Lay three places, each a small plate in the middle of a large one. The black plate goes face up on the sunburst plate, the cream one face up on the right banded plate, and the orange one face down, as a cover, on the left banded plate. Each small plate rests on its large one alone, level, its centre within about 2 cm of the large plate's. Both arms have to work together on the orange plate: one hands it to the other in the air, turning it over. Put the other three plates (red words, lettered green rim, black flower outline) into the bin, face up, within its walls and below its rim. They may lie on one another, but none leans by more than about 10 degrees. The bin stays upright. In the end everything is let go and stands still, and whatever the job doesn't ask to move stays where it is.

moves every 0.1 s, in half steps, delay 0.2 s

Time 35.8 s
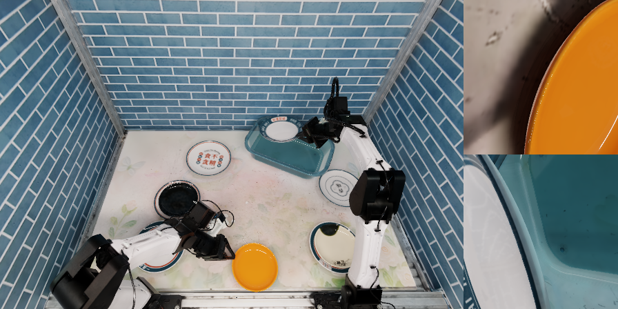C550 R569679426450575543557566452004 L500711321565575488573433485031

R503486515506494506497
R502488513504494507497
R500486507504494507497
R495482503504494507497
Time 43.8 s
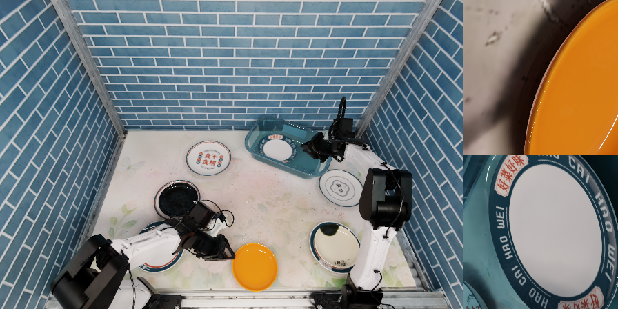C550 R580687419451568554554573458016 L500711321565575488573433485031

R560506410487528509506
R557528419488528508500
R542532451490522507500
R542522455494522506500
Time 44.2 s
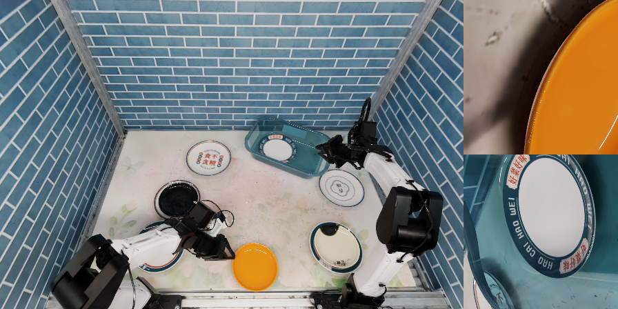C550 R588682405456568558547573450021 L500711321565575488573433485031

R546514453501522504500
R555518435501526504500
R544514454501520504500
R543510460501520504506
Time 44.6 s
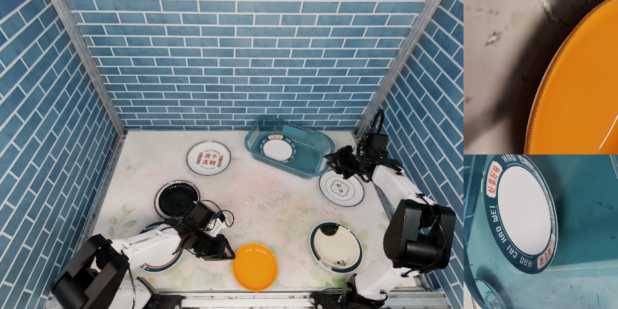C550 R595684395461568562540573445021 L500711321565575488573433485031

R545516456501522504506
R552524434497526507500
R542520451497520507500
R541520453499520506500
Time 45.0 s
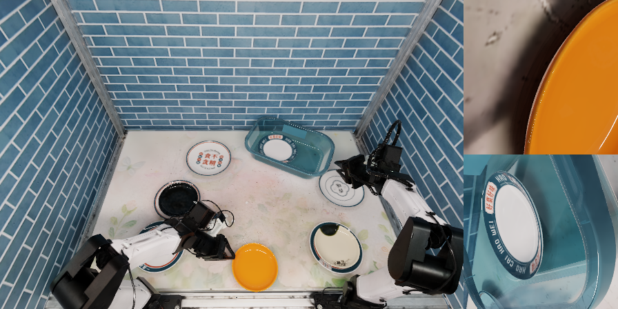C550 R602683386467566567533575443027 L500711321565575488573433485031

R542528451499520506500
R549540434497522507500
R536530452497516507500
R529542461500512507500
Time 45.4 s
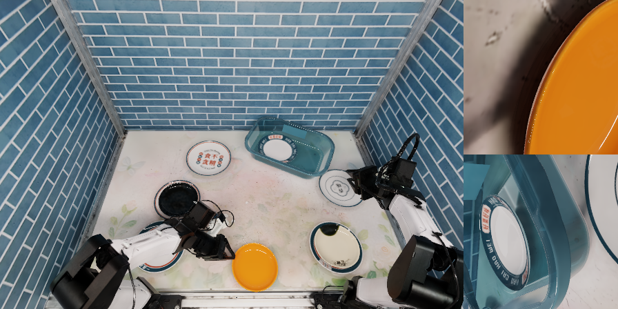C550 R610684377475565572526576440027 L500711321565575488573433485031

R524562465500510507500
R528584455498512508500
R522562468500510507500
R519556478503506505505
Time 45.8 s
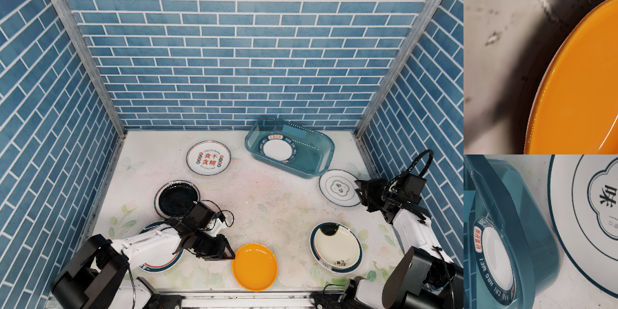C550 R615691369481565574519576438027 L500711321565575488573433485031

R516554484507504503505
R517564479504504502500
R514564481502504503500
R509550489
